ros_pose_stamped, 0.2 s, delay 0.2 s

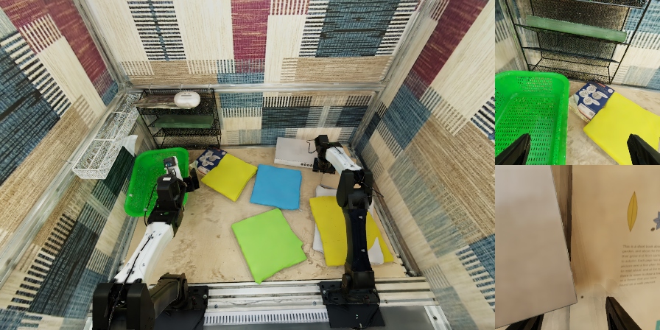R 541 -355 21, 22 -32 -92, -36 -91 23, 59. L 387 305 246, 96 7 -28, 10 -99 9, 91. Camera -112 60 890, 63 -1 -77, -3 -100 -1
right_pose: {position: {x: 0.5413, y: -0.3554, z: 0.0212}, orientation: {x: 0.967, y: -0.166, z: 0.137, w: 0.140}}
right_gripper: {position: 0.0586}
left_pose: {position: {x: 0.3866, y: 0.3051, z: 0.2459}, orientation: {x: 0.798, y: 0.065, z: 0.599, w: 0.006}}
left_gripper: {position: 0.0912}

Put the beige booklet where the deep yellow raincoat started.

right_pose: {position: {x: 0.5321, y: -0.3976, z: 0.0140}, orientation: {x: 0.977, y: -0.118, z: 0.124, w: 0.131}}
right_gripper: {position: 0.0597}
